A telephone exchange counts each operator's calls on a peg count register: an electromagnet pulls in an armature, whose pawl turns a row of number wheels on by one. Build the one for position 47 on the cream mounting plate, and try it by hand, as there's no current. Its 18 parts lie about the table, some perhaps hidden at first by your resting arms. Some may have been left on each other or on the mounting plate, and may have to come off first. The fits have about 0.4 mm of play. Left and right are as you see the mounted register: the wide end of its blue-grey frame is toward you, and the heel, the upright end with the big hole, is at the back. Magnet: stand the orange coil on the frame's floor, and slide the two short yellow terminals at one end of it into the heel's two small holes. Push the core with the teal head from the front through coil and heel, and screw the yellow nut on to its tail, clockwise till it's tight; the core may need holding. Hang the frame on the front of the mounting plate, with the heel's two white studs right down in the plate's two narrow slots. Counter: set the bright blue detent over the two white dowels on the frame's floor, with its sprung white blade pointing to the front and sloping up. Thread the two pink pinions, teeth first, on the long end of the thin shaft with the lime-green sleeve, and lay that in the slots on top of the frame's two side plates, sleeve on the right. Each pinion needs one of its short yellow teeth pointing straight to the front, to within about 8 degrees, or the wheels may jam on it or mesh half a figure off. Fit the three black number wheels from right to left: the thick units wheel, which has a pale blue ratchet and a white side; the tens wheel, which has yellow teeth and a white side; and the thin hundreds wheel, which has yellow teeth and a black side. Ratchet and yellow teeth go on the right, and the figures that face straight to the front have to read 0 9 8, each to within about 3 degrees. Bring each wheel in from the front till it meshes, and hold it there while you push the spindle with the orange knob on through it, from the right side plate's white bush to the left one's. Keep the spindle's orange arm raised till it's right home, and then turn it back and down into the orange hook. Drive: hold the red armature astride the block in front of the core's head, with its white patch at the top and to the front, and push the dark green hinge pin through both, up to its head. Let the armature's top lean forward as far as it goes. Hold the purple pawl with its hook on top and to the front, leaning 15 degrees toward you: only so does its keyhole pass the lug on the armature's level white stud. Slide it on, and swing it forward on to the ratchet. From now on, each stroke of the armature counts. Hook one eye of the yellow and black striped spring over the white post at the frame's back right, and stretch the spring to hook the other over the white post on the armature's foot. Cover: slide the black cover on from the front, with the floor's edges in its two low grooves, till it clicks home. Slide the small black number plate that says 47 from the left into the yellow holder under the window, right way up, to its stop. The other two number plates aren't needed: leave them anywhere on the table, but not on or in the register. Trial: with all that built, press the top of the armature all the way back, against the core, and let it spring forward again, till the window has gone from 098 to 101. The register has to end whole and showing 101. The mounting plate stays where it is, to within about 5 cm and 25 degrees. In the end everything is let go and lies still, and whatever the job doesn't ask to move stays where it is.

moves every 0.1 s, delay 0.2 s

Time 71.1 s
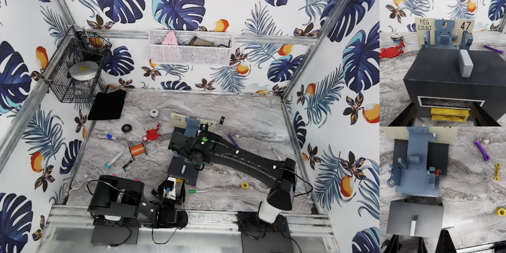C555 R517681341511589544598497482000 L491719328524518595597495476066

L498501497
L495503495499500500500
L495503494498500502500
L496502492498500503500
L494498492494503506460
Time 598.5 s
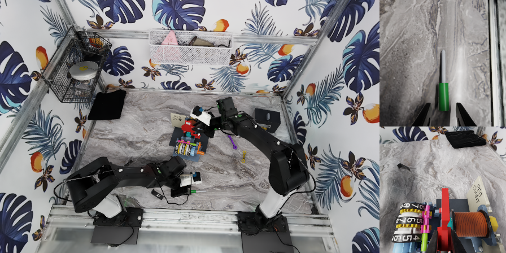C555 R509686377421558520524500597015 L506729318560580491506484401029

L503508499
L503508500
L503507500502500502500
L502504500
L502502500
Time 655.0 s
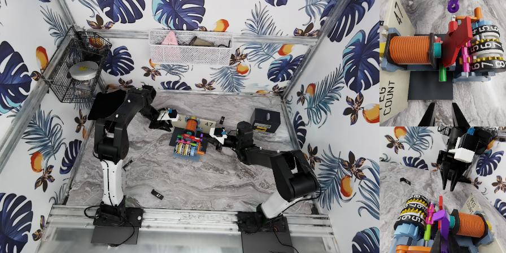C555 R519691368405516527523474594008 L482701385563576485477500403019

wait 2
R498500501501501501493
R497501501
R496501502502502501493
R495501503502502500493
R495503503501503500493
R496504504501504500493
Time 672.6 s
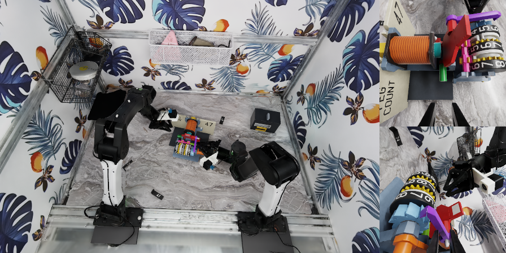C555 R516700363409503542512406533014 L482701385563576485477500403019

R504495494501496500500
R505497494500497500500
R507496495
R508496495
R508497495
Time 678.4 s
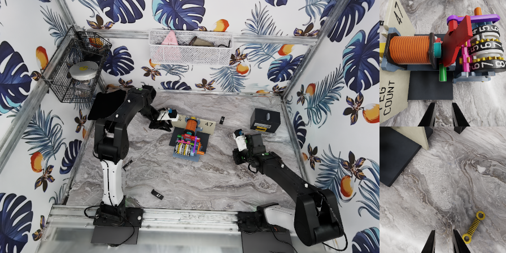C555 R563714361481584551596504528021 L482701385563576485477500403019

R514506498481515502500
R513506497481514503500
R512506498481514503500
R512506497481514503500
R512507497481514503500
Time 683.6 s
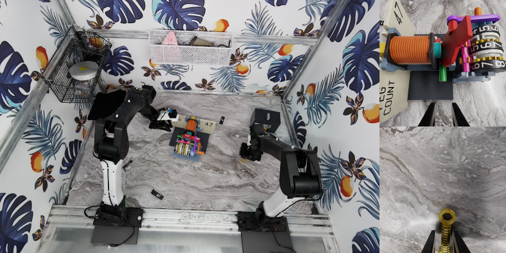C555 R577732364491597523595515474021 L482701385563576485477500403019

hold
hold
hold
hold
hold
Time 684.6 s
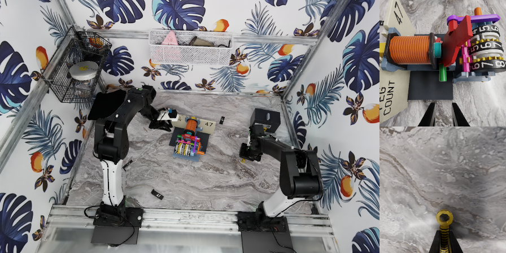C555 R577732364492597524595514474010 L482701385563576485477500403019

hold
hold
hold
hold
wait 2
R500495497499500500491
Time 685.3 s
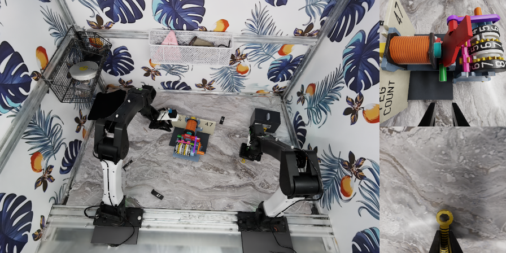C555 R577732364492597523595514474010 L482701385563576485477500403019

R500491494498500500491
R500483494
R499476495498501500491
R495465500
R492457503503501500491
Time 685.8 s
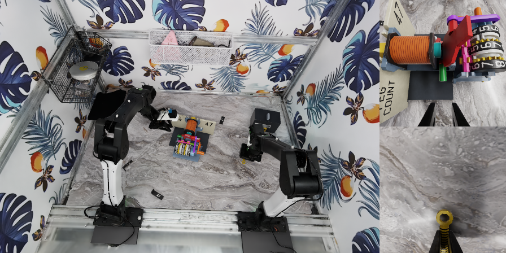C555 R577731362493598518595512473010 L482701385563576485477500403019

R489453506506500501491
R489453505506500501491
R493466503504500501491
R496478500503500500491
R498488498
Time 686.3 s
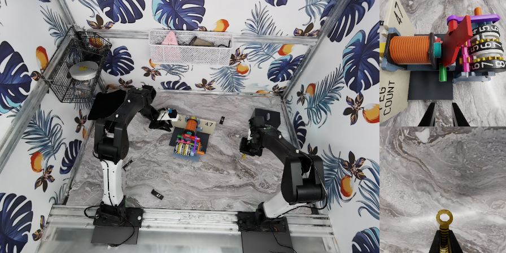C555 R574718365492597521596514474010 L482701385563576485477500403019

R499490498
R498489501504500500491
R499489502504500500491
R499490502504500501491
R499494502
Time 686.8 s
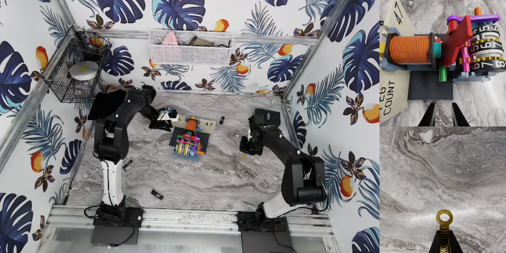C555 R574716364492597521596513474010 L482701385563576485477500403019

R500497501
hold
hold
R492496502499501501491 L503497501504499501509
R484492504498502501491 L506493502509497503509
R477488506497502502491 L508490503512496505506
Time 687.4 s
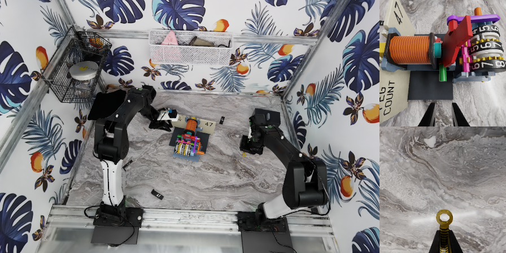C555 R573714364492597523595514474010 L482701385563576485477500403022

R476489506495503502491 L509483505516495506500
R473492507493503502491 L512478504518495506500
R469493508493502502491 L511479501518494507500
R469493508494502501491 L510481500517494507500
R468492509494501502491 L510481500517494507500
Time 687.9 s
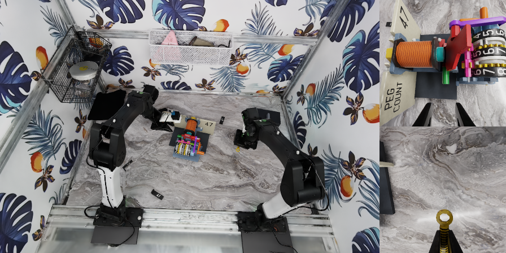C555 R562707369489597523595517473010 L485697383559580499480513403028

R467493510494502502491 L510482501518494507500
R468495511494501502491 L509483502517494506500
R465499511494501502491 L509483502518494506500
R464501511494501502491 L509482503519493506500
R466503511494501502491 L509483503518493506500
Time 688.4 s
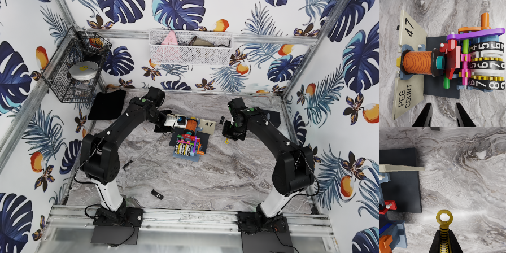C555 R549700376486597522594520474010 L489692379553583515482528406028

R464505511494500502491 L510483503519493505500
R462506512494500502491 L510484504520493505500
R464508512494500502491 L508486504519493505500
R463511513495500502491 L509485504520493504500
R463513513495500502491 L510485504521492504500
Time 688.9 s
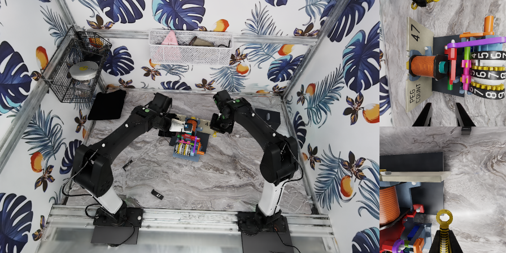C555 R534698383482596520594523474010 L493689375546583531482543411028

R467514512496499502491 L509486504519493504500
R474521510497499502491 L512486503521493504500
R481527507497499501491 L512486502522492503500
R488525506 L509487502519493502500
R489526506 L509486504518493501500
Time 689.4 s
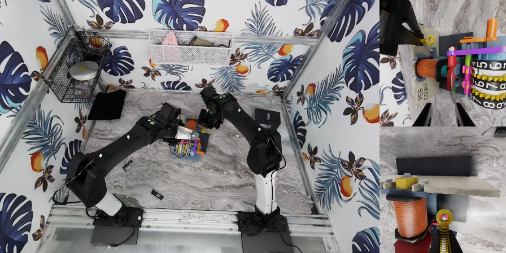C555 R523700388480596520594525475010 L497688371538580546480556420028

R491524505 L509486506518493500500
R491523504 L509489504516494500500
R493526502497499499491 L508491504513496498500
R495529500496499499491 L505491508510496497500
R496530499496499498491 L503492510508496496500
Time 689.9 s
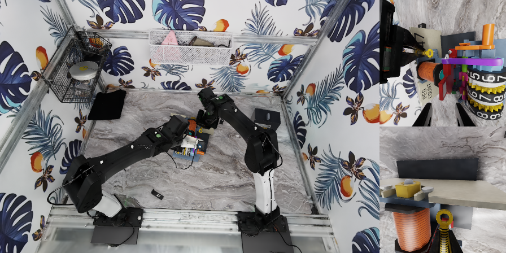C555 R520703391479595521593526475010 L501690367534575556477565427028

R497526499496499499491 L504491509507497496500
R496525500496499499491 L504491508506497496500
R497526500496499499491 L503491507505497496500
R497527499496499498491 L503492506505497497500
R498525498496499498491 L503492506505497497500
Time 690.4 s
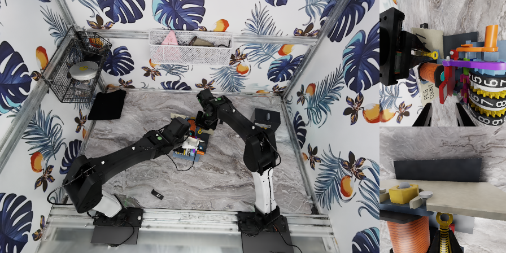C555 R520707391479596520593526475010 L501690368534574558478567429028

R498523497496499499491 L502492506505497497500
R498521497496499499491 L503493505504498497500
R498520497496499499491 L502495503503499498500
R498519497496499499491 L502496501
R498519497496499499491 L501497500
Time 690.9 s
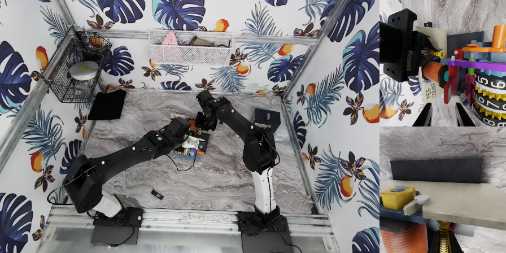C555 R520708391479596520593526475010 L502689370534571562481569430028

R499517497497499499491 L500498499
R499511497 L499498500
R499504499
R498499501
hold
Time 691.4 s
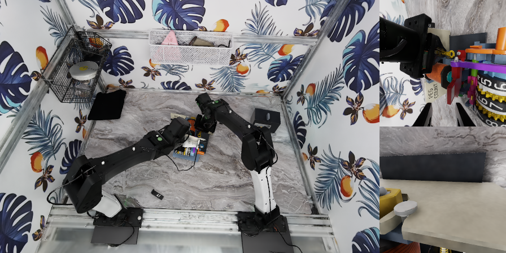C555 R520713390480597517594524475010 L502688370534570563482570431028

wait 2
R501500501 L500503502
R501500502 L501506504500500499500
R502502503 L501509505
R502502503 L501513506
R502503504 L501514507
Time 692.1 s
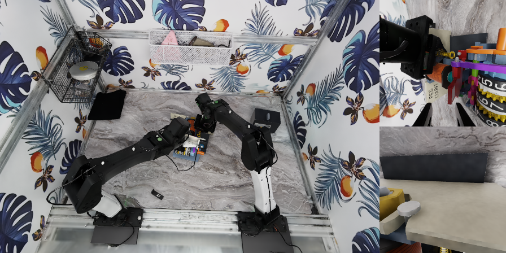C555 R519713391480596517594524475010 L502689370535570563482571432028

R503503504500500499491 L501516508
R503502504 L502517508
R503500504 L502518508
R503499504 L502516507
R503499504 L501516506498502501500
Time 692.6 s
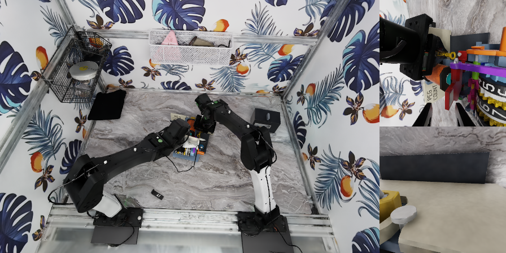C555 R519715391480597516594524475010 L502692371535569564483572432028

R503499504 L501517506498502502500
R503499504 L501517505498502502500
R502499502 L501516504498501502500
R502499501 L500513503498501502500
R502499500 L500511503
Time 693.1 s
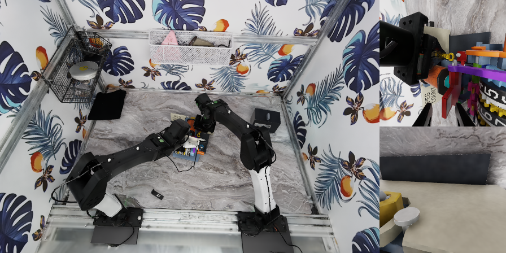C555 R519715391480597517594524475009 L502694373535569563483571432028

R502499500 L500510503
L500511503
L500511503
L500509502
L500504501
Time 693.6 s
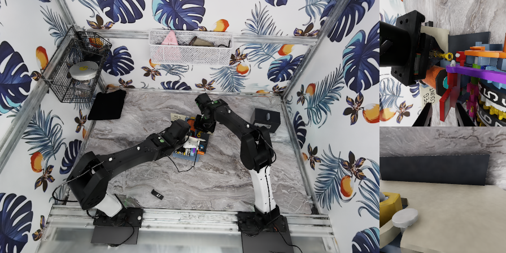C555 R519715391480597516594524475009 L502696373534570563482571432028

hold
hold
hold
hold
R501499501
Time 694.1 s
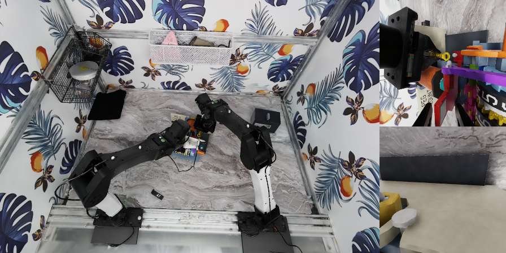C555 R519715391480597516594524475009 L502697373534570562481570431028

R502499501
R502499501
R501499501
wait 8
R500501500
R500502500499500500491
R500503500
R500504500
R500506500
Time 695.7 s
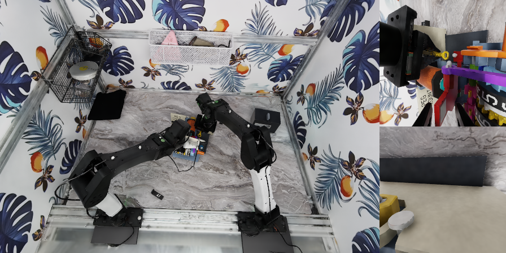C555 R520715392480597516594523475009 L502697373534570562481570431028

R500507500
R501508500498500500491
R501508500
R501508500
R500508500
R500508500
R500506500
R500503500
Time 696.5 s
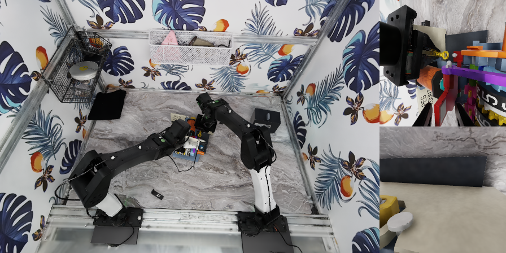C555 R520716392480597515594523475009 L502697373534570562481570431028

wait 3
R500500500
R500501500
hold
R500502500
R500502500
R500502500
R500502499
R499502498
R499502497
R498502495
R498502494
R499502494
R498501494
R497499493
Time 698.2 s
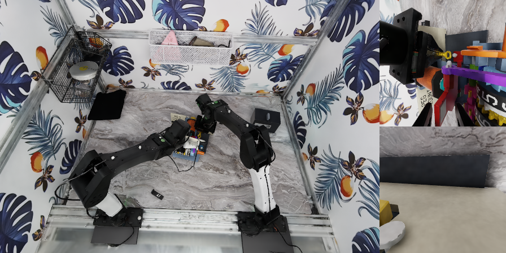C555 R520717392480597515594523475009 L502697373534570562481570431028

R497498493
R498498493
R497499493
R498499493
R498498493
R498498493
R498498493
R498498494
R498498495
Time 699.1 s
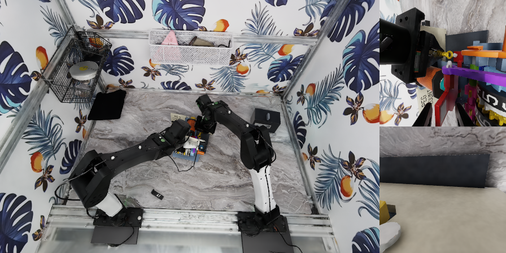C555 R520718392480597516594524475009 L502697373535570562481570431028

R499498496
R500498496
R500498496
R500498497
R500498498
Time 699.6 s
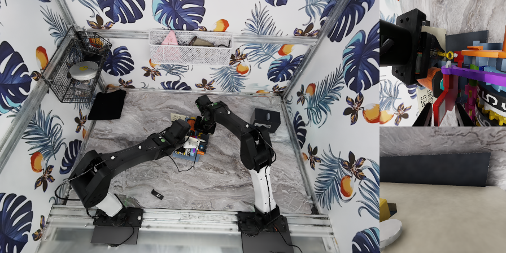C555 R520718391480597516594524474009 L502697373535570562481570431028

R500498498
R500498498
R500499498
hold
hold
hold
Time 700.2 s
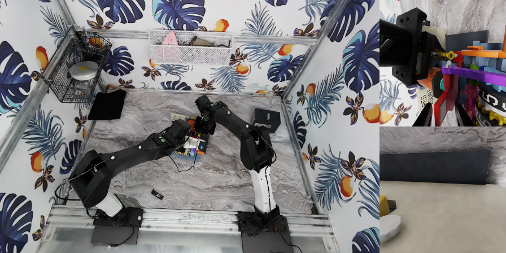C555 R520717390480597515594523475009 L502697373535570562481570431028

R500498500
R500498499
R500497499
R500497500
R500497500
R500497499
R500497499
R500497498
R499497498
R499498498
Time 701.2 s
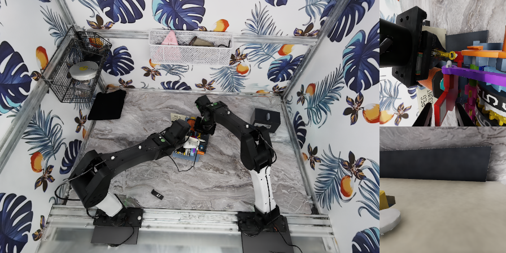C555 R520717389480597514594523475009 L502697373535570562481570431028

R499498499
hold
hold
R500499501
R500498501
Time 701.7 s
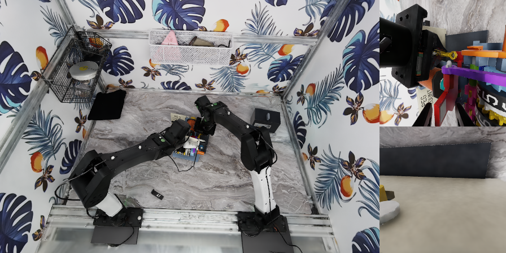C555 R519717388480597514594523475009 L502697373535570562481570431028

R500499502
R499499502
R499499503
R499499502
R499499502
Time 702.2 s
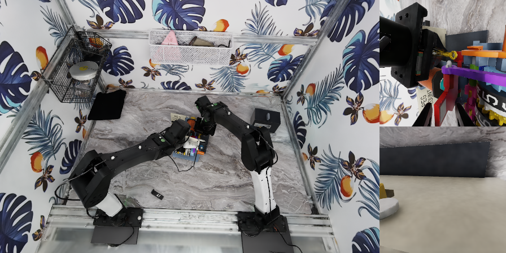C555 R520717388480597514594523474009 L502697373534570562481570431028

R499499502
R499499502
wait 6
R499500501501500500491
hold
hold
R500500500501500500491
hold
hold
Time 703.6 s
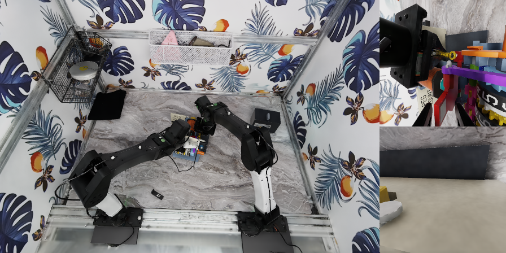C555 R520717389481597516594523474009 L502697373534570562481570431028

R500501500
R500501500501500500491
hold
hold
hold
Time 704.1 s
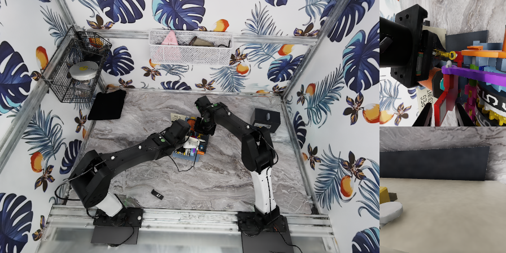C555 R520717389480597517594523475009 L502697373534570562481570431028

R500501500501500500491
hold
hold
hold
hold
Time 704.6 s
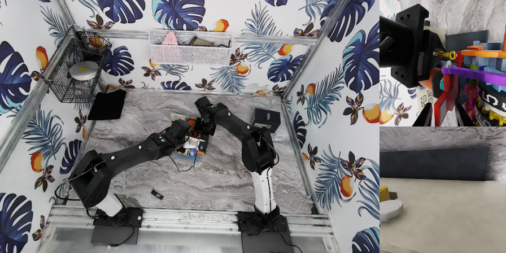C555 R519717389481596518594524475009 L502697373534570562481570431028

R500501500501500500491
hold
hold
hold
hold
R500501500501500499491
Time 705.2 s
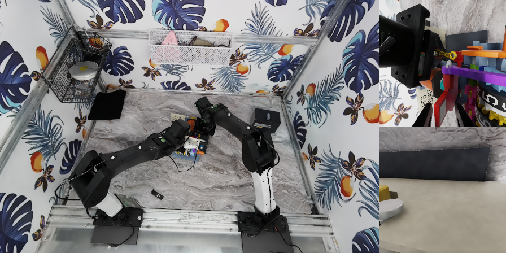C555 R519717389480596519594524475009 L502697373534570562481570431028

hold
hold
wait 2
R500501500501500500491
hold
hold
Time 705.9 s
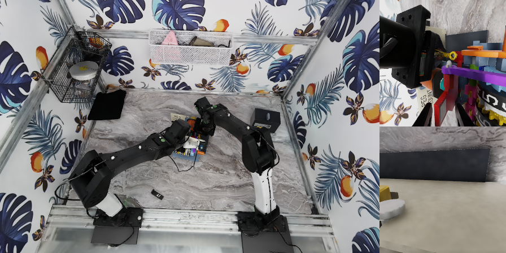C555 R519717389481596520594524476009 L502697373534570562481570431028

hold
hold
R500501500501500500491
hold
hold
hold
